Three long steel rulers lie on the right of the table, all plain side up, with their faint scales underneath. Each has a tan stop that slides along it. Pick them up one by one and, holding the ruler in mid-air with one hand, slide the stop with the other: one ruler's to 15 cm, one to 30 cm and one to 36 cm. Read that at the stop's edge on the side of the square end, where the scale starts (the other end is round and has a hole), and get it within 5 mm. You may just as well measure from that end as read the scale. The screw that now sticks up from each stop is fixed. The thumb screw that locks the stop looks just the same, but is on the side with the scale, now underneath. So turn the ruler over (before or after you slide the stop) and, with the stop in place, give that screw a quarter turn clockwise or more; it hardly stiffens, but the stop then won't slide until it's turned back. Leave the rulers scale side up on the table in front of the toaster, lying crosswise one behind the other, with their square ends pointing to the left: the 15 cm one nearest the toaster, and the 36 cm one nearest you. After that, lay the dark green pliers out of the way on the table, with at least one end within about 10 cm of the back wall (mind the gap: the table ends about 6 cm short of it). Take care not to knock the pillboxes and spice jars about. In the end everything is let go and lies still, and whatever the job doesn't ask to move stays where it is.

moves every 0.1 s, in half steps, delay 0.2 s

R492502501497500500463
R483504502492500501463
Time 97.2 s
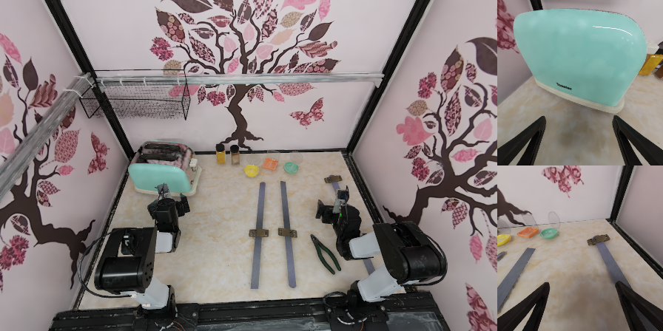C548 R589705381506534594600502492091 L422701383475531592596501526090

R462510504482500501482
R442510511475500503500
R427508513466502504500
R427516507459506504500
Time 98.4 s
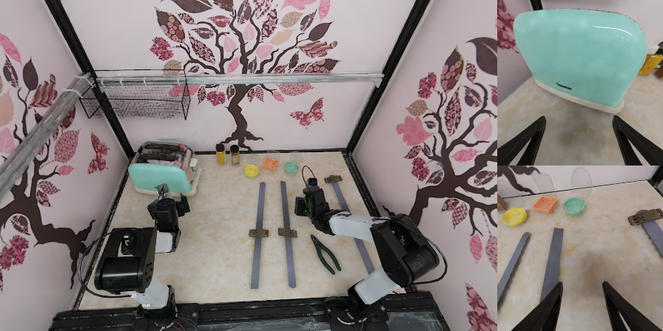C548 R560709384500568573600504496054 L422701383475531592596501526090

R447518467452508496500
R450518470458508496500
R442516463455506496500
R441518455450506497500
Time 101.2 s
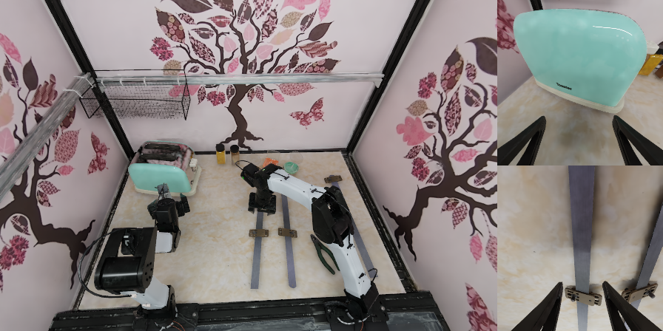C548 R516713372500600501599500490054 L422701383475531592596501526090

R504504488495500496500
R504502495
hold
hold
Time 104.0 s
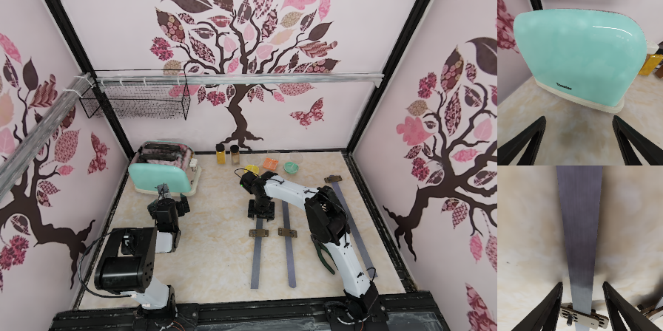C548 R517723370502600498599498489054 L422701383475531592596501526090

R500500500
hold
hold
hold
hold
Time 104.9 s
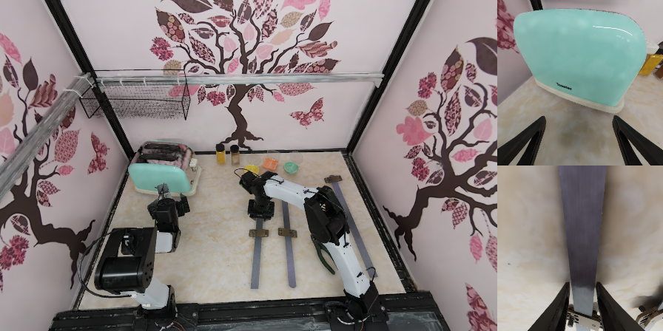C548 R516723370502600499599498489031 L422701383475531592596501526090

R503508500500500500474
R503508500500500500474
R501508498
R501508498
R501508498
R503508500
R502508497
R504508498
R504500498 L506498499501504498471
R504492498 L511494496501506498471
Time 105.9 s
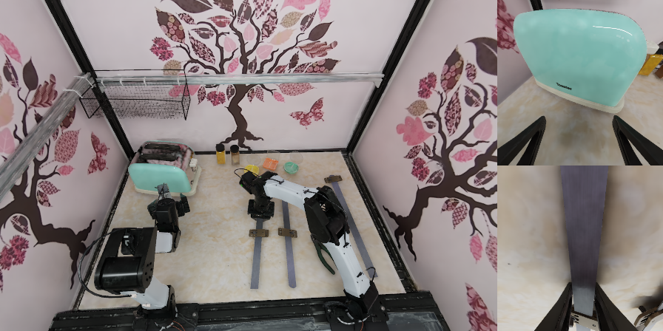C548 R516723370502600498599498489027 L422701383475531592596501526090

R502472497 L529488489504516498485
R500452497500500503490 L541480483508524496500
R496424492501500511490 L557470475512534494500
R491400488503500520490 L571462476515542494500
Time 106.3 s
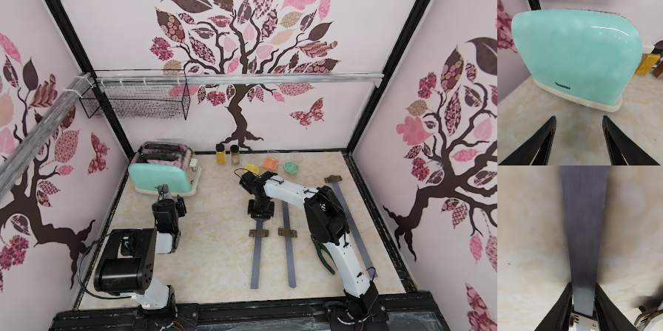C548 R516723370502600498599498490027 L424701382477531592597500524062

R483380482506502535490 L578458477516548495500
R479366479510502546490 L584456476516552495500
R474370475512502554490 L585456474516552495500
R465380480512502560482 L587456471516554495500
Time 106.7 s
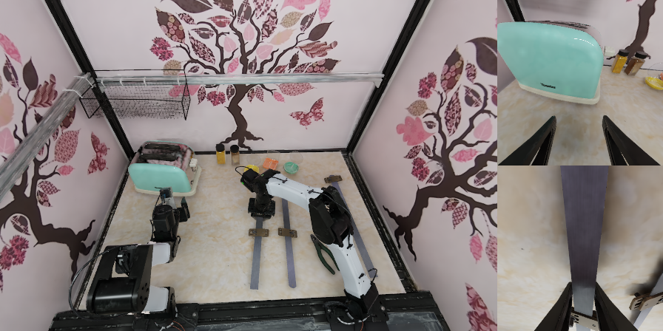C548 R515714366493600497599506490019 L434696378498525597600494503062

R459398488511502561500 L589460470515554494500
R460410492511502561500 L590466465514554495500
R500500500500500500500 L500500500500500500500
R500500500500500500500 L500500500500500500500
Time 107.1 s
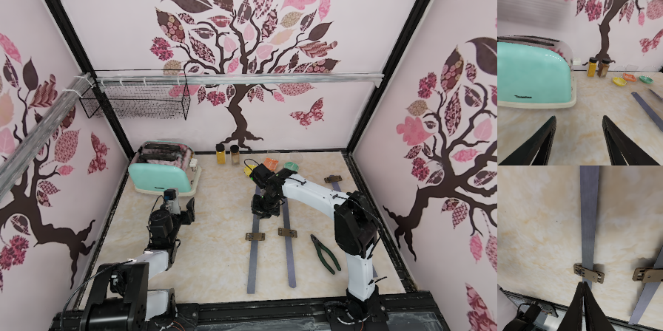C548 R512702361469595500595530489000 L445689374522516596597490479062

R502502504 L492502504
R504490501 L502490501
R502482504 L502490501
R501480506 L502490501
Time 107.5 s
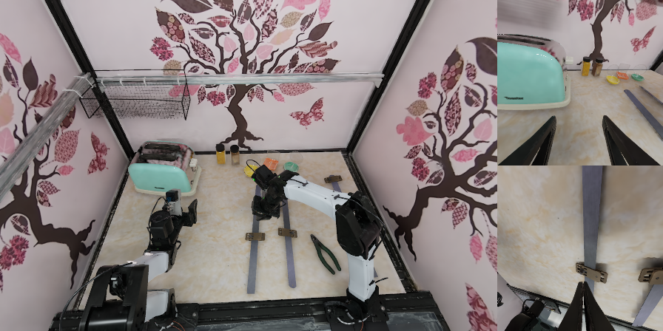C548 R513704361470595497595529488000 L445690373522518596597490479062

R501480506 L502490501
R501484508506500499540 L502490501
R500486510505500496540 L502490501
R499492514504500488538 L502490501
R499498522506498479514 L499492502
R497514523505498471507 L499494502
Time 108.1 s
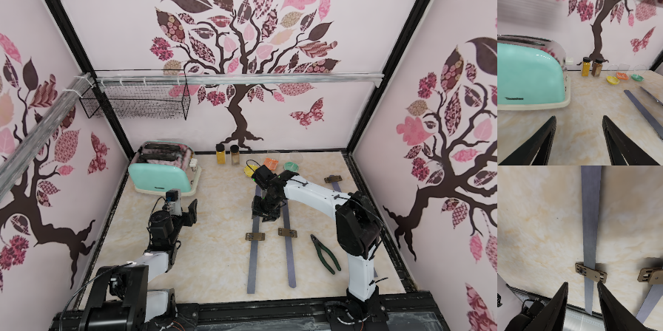C548 R513704361471596498595528488043 L445690373522517596597490479062

R502528517502498464500
R508530509500498464500
R512524507500498470500
R512516507501498473500
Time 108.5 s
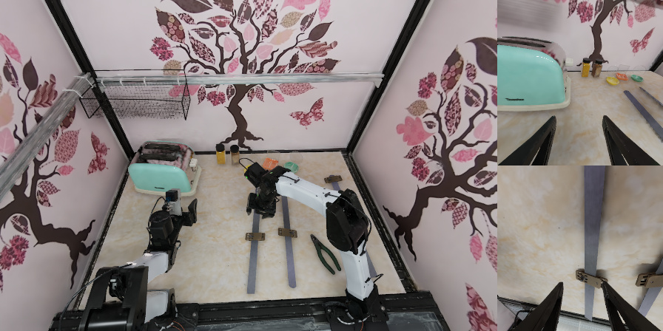C548 R511706365484599500598516490053 L445689373522517596597490479062

R512514507501500476500
R507514508501500478500
R508516503500500480500
R509516502499500482500
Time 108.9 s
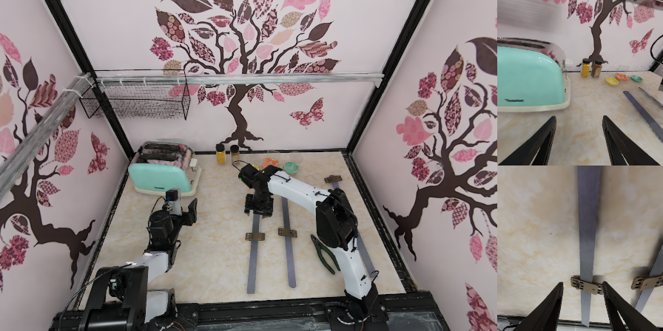C548 R511708367492600500599508491053 L446689374523516596597491479062

R509510502501500486500
R507504500501500488500
R506500499502500491500
R503500500502500494500
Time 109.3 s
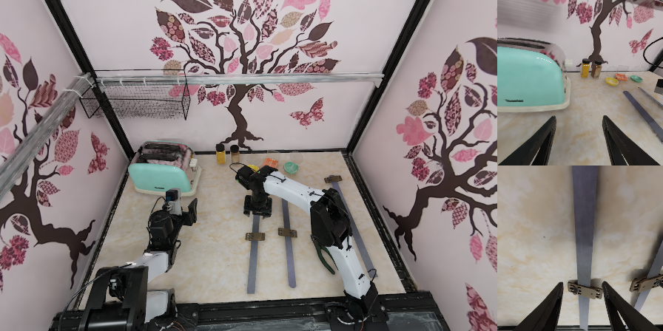C548 R512711367498600500600502491053 L446689374523516596597490478062

hold
hold
R501508498
R501514498499498494500
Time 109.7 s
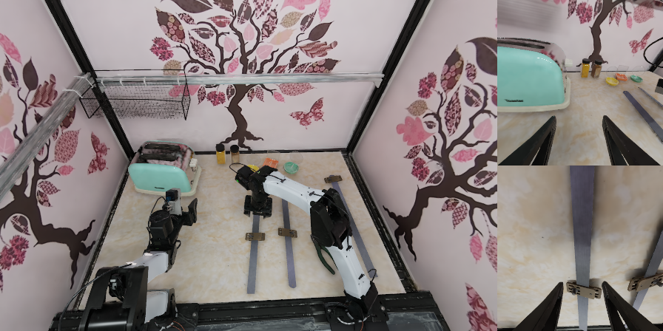C548 R512710367500600500600500491053 L446689374523516596597490478062

R501518498
R501520498
R501518498498500496500
R501518498
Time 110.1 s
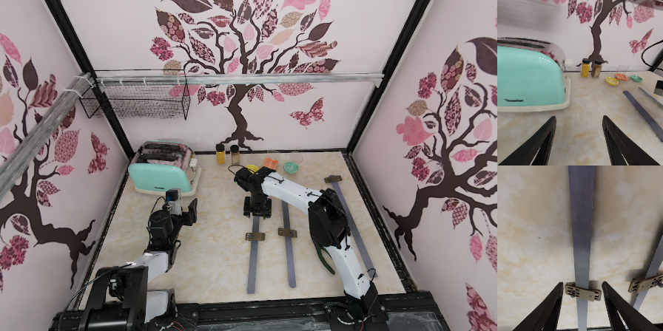C548 R512712367502600500600498491053 L446689374523517596597490478062

R501524498
R501522498
R501522498500498497500
R502526497
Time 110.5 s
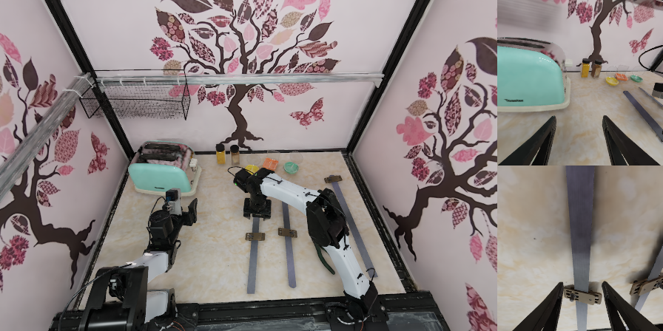C548 R512714367503600499600497491053 L446689374523517596597490478062

R502528497
R502530497
R502530497
R501528498
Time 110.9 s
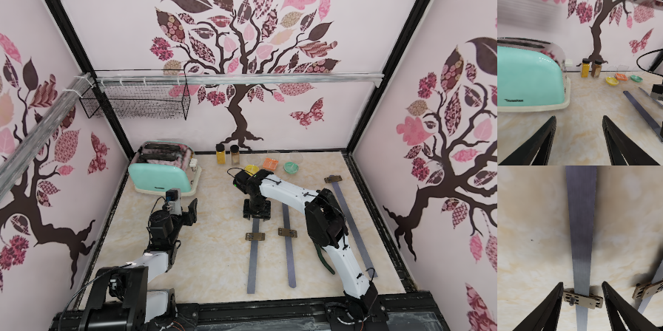C548 R512716366504600499600496492053 L446689374523517596597490478062

R501528498
R501530498
R501528498
R501528498
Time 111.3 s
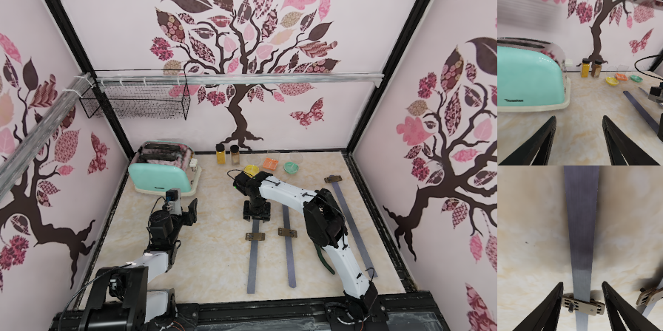C548 R512718366504600499600496492053 L446689374523517596597490478062

R501528498
R502530497
R502530497
R501530498
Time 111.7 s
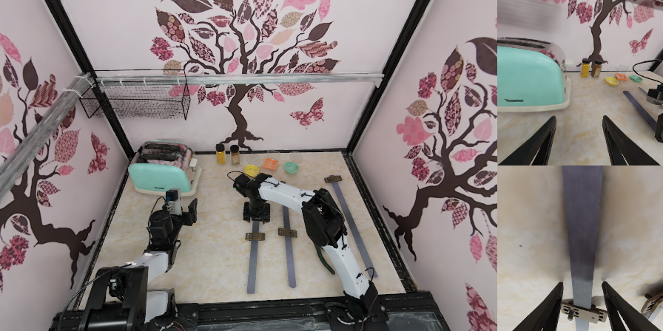C548 R512721366504600499600496492053 L446689374523517596597490478062

R501530498
R501528498
R500500500
R500500500500500500500
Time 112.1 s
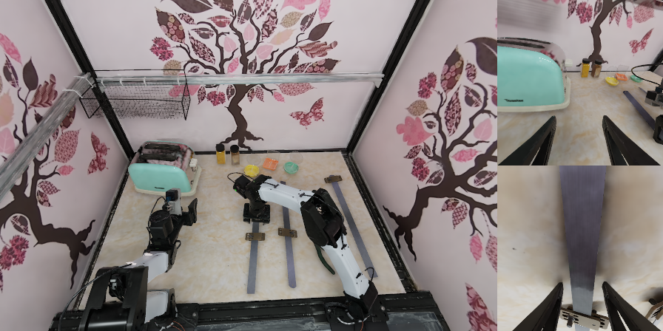C548 R512723366504600499600496492053 L446689374523517596597490478062

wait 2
R499504502500500500460
R499506502502500501460
R499508502500500500467
R499508502500500500474
R499508502500500500474
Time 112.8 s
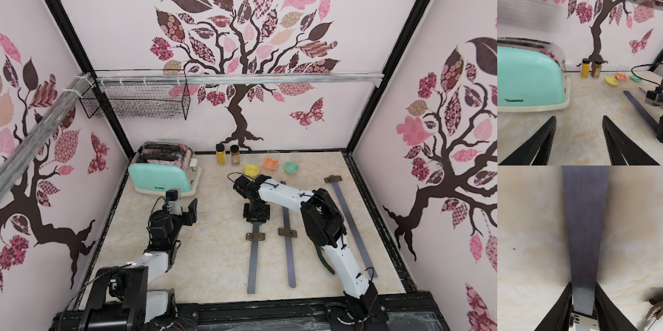C548 R512723366504600499600496492027 L446689374523517596597490478062

R499508502500500500474
R499508502
R499508502
R499508502
R499506502
R499506502
R499506502
R500498500 L504500498500502500500
R500492500 L508498496501504498500
R500470500500500503490 L520492490504512498500
R498450499 L531488486505518496500
R495424496501500511490 L543484480508526496500
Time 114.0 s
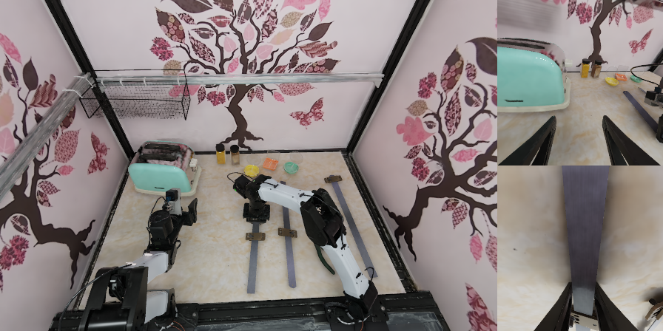C548 R512723366504600499600495492027 L446688374524516596597490478062

R493398492503500520490 L552484474506532495500
R491384486502500534490 L556486470506534495500
R488366483504502548490 L560486468506536495500
R482360481506500558490 L561490466506538495500
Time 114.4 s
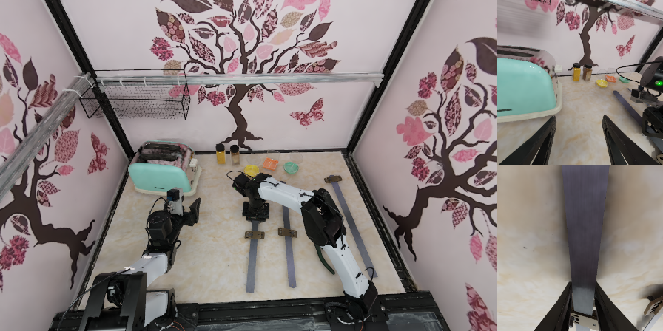C548 R511719366501600499600499492027 L452683372536510593593490465062

R477368487507502563490 L562492465506538495500
R472384491509500564490 L561490463506538495500
R470396490507500566490 L562486462508538493500
R466400489508498569490 L559482462508538493500
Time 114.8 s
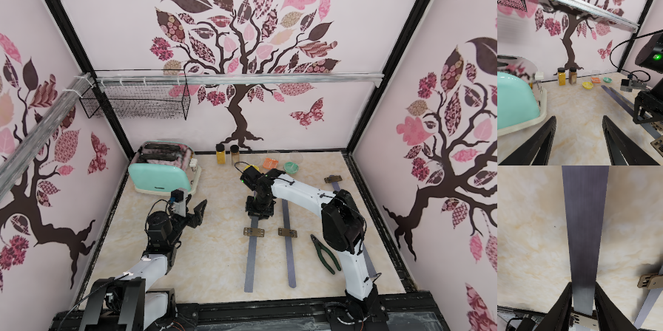C548 R510706363482598501598518490027 L459681369549506587587490452062

R462396491511498571490 L558482461508538493500
R461394495511498574490 L558482461508538493500
R458394496513498575490 L556478463510538493500
R460392497513498575490 L556476463510538493500
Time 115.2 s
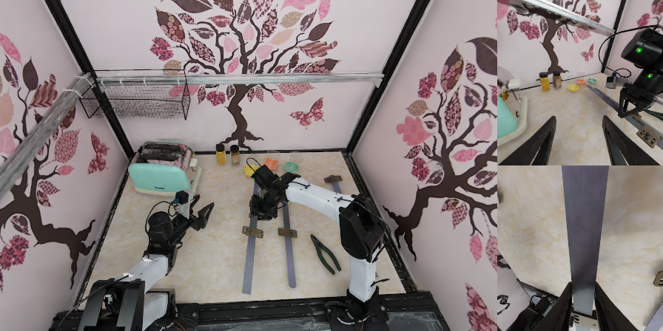C548 R508701360456590502589544489027 L467677364565501576576490435062

R461390498515498577490 L555476464509538494500
R463384499513496578490 L554476466509538494500
R467376500515496579490 L553472467509538494500
R470368503516494581490 L553470467509538494500
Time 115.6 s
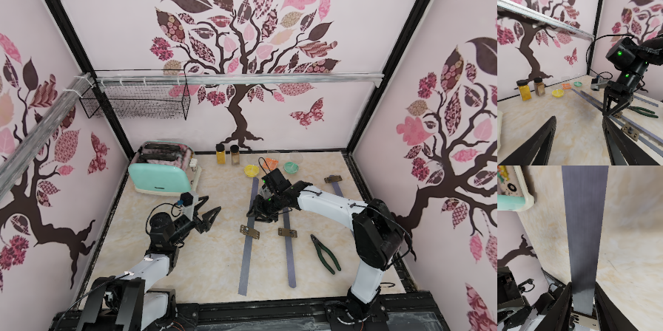C548 R505697358435576504575565487027 L475673359577495563563492423062

R474360501518492579490 L551470466509538494500
R478350499519490580490 L550470465509536494500
R484342498520488579490 L547472465508536493500
R492334497522486580490 L547472465508536493500
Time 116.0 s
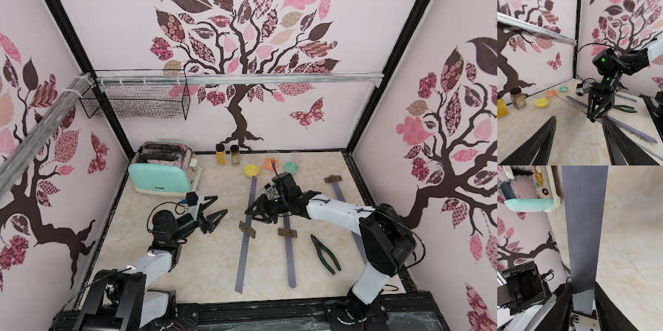C548 R503691359417555506554583485027 L483668355587490548548494412062

R496352495523488563490 L534482476505526496500
R502348491523486563490 L532480474505526496500
R510344487524484561490 L532480474505526496500
R515344487524484561490 L535482474505528496500
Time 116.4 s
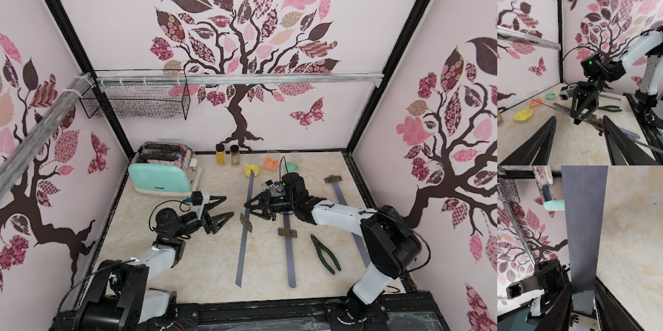C548 R502683360406535507534593485027 L488665351593487535535497406062

R519350485525484557490 L531486476504524498500
R516374482524486544490 L521492483501516498500
R516390479523486535490 L517494485501514498500
R519406479520488530490 L516498489498512499500
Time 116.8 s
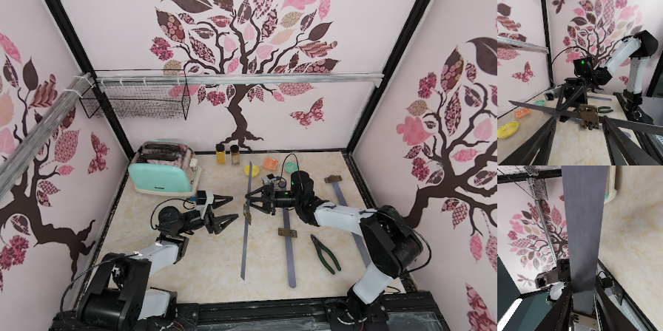C548 R502671361401514505513598488027 L493661347596484523523500403062

R521414483519490527490 L516500489498512499500
R521424483518490526490 L514500491498510499500
R519432485517492523490 L513500493498510499500
R519442485515492519490 L511502496497508500500
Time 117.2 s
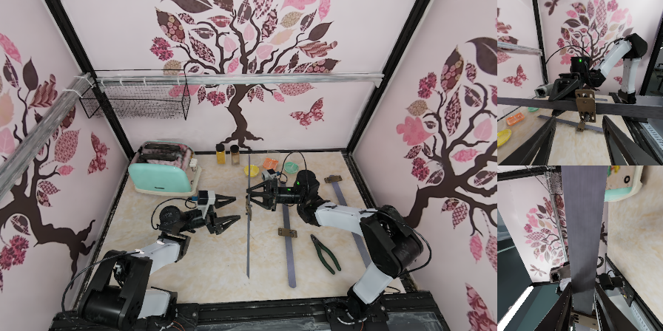C548 R502663361400502503502600491027 L495659345597483517518502402062

R519444485517494518490 L511502496497508500500
R521442486517494518490 L511502496497508500500
R520446487515494517490 L511504496496508499500
R518454486515496514490 L508506496496506499500
